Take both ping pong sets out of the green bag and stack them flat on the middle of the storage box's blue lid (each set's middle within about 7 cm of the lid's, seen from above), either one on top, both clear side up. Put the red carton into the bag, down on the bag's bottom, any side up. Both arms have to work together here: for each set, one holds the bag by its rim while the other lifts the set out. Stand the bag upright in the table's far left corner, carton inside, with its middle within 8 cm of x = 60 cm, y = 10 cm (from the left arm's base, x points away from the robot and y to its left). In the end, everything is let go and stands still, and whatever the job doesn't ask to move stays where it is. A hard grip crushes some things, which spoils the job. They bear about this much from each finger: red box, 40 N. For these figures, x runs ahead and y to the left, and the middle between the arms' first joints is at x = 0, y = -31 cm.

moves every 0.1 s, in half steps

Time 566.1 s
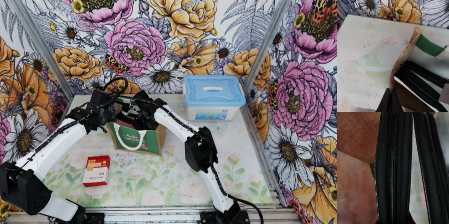C550 R456690384449584519544506589015 L426665388487569571599501517005

R518458502510500503486 L518480498501502508495
R530420500511502509490 L530466496502502514495
R540384497512504517490 L542454495506504519495
R554352495513508523490 L550448494507506523495
R563324492513510527490 L551450491507508523495
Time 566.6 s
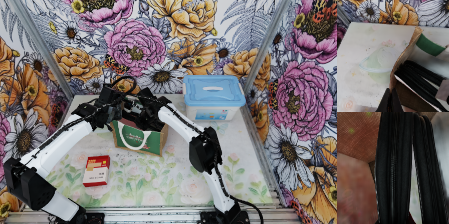C550 R461684384448582521546507588015 L433659387483567572598511514005

R569302487516512532490 L548450494507506523495
R568286483519512538490 L543450492509504525495
R578282478521512542490 L543450490509502527495
R585286471521512542490 L543450489511502527495
R590290464524510543490 L539454487512500529495
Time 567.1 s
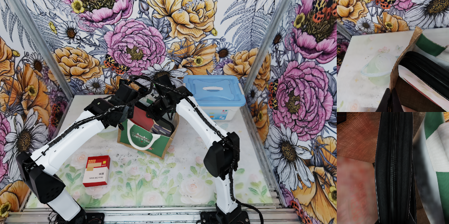C550 R476662383441576527554513583015 L447650386481562577597523505005

R591286458528508545490 L533458488512498531495
R592284450532504544490 L523466487510496533495
R594284446534502544490 L516472486510494535495
R589288442534500542490 L504482485507492535495
R587288439535498538490 L496490486505490538495
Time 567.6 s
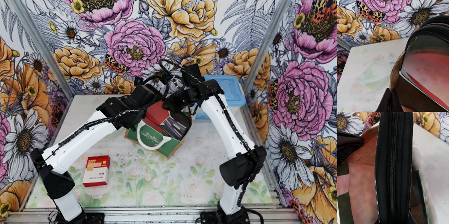C550 R495643379434568532559521578016 L461642383484555582596529500005

R577294440537496534490 L483494490505486536495
R569298441540494529490 L473496491505484536495
R549322443539490525490 L461502495502484534495
R529358446535486520490 L459502497502486530495
R505410459526484515490 L464494499505488522495
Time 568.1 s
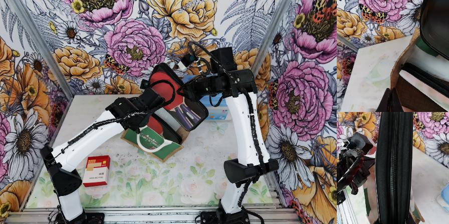C550 R508617374429555543560518578016 L462644382477554581592539501005

R493454473513484510490 L472486500508490513495
R490472481509488507490 L472486500508490513495
R492464485513490508490 L472486500508490513495
R494450481519490510490 L472486500508490513495
R493442479524490511490 L474486501508490513495
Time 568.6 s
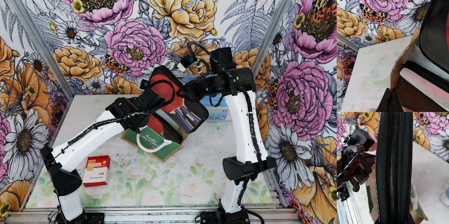C550 R507620374427557539558521578016 L462644381475553581592540502005

R494444481523492509490 L476486501508490513495
R496450482519494508490 L480488501507492509495
R500460486517496506490 L486490502505496507495
R501474490511498505490 L492494501504498503495
R502494498 L498496500
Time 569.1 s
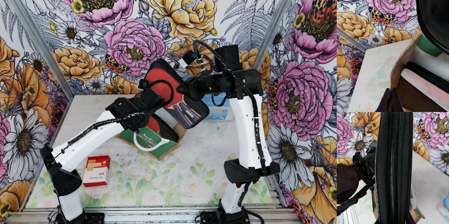C550 R506611370423549542554515583016 L459642382470549582589545506006

R501510506 L500500500
R500520514494502497490
R500520514494502497490
R500516512494502497490
R500516512496502497490
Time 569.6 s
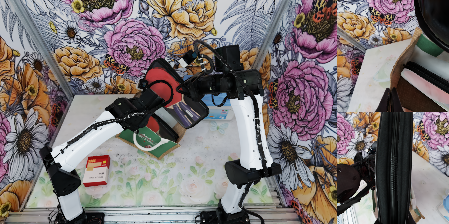C550 R506612370423549541554515583016 L458642381470549582589545506006

R501512510
R502508504
R502502500
R502502498
hold
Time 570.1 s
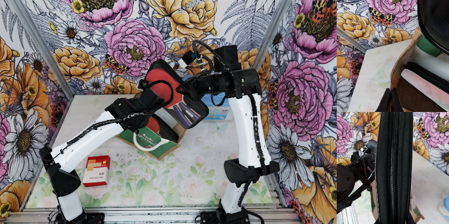C550 R506613372424550541555516582016 L459642381470549582589545506006

hold
hold
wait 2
R508496503497506504490
R515494510493512509490
R534488526488528518490
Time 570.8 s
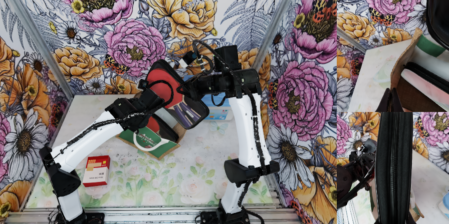C550 R508614373425551542557518580016 L459642382470549582589545506006

R551480540483542528490 L500500502
R569466552487560540490 L491504505497500494495
R580452560490570550490 L481508508497500490495
R585446568497578555490 L463516513494500485495
R586440576504580560490 L452520518494500481495
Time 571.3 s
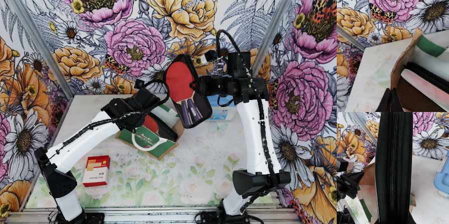C550 R521617382436545562576543549015 L454644382471551581591541507006

R587450584508582562490 L446526523491502477495
R590454587512584563490 L449528525491506475495
R592460589516586564490 L455532524491508473495
R594460589522588566490 L461534523492510471495
R596466587526590565490 L467536524492512471495
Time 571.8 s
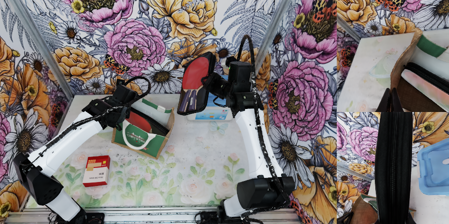C550 R536624398462535585573568505015 L439651386475560576596527510006

R599466584530590565490 L469538524492514469495
R597472578532592564490 L473538526494514469495
R592480577534592564490 L475540525494514469495
R585506580534594562490 L479540525494514469495
R585534582532596560490 L483542524494514470495
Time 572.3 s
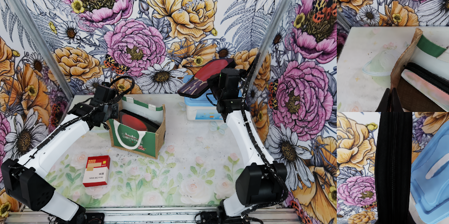C550 R549634412501527596544586476015 L427660390485567572599512510006

R582560576529598555490 L493534521497514474495
R579570565531598551490 L502526518499514478495
R569562548531590540490 L514514514500514484495
R559554535532582532490 L520506514500514488495
R549534518531566522490 L524504511500512488495
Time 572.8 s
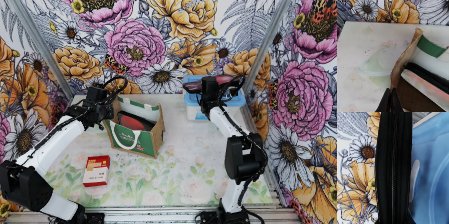C550 R557659424540531586512591461015 L423664391490569572599505509006

R539516509532552516490 L525504509500512488495
R530496500532538510490 L525504509500512488495
R524502497527528507490 L525504509500512488495
R520510496523522505490 L525504507500510488495
R516516496519518504490 L525504505499510490495
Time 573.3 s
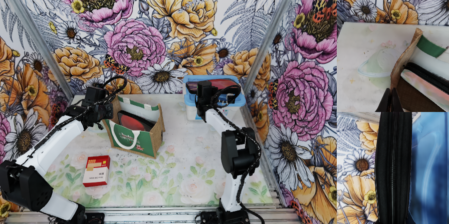C550 R560664426550527582503595468015 L423664392492569572600504507006

R514510496516516502490 L525504505499508490495
R511508495512514500490 L523502503499508492495
R511504495510514499490 L521502503499506492495
R513504494508514499490 L515502504499504494495
R511502495508514499490 L510502503
